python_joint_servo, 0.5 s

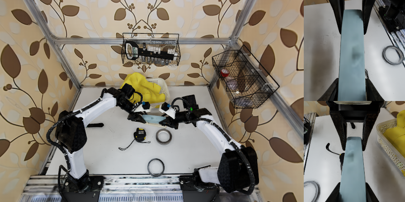R joints 12 76 56 -35 -49 -46, 274 -112 204, 18 82 -54, 97 -24 -3, 33. L joints -32 111 96 -60 45 66, 296 -18 187, -20 -71 -67, -97 25 3, 39. Camera -125 -55 859, 63 0 -77, -1 -100 0
right.servo_j([0.213, 1.327, 0.979, -0.612, -0.863, -0.799])
right.gripper.move(0.033)
left.servo_j([-0.555, 1.929, 1.668, -1.053, 0.790, 1.150])
left.gripper.move(0.039)

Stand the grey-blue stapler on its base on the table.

right.servo_j([0.213, 1.322, 0.980, -0.610, -0.860, -0.800])
right.gripper.move(0.000)
left.servo_j([-0.555, 1.929, 1.668, -1.052, 0.791, 1.150])
left.gripper.move(0.066)
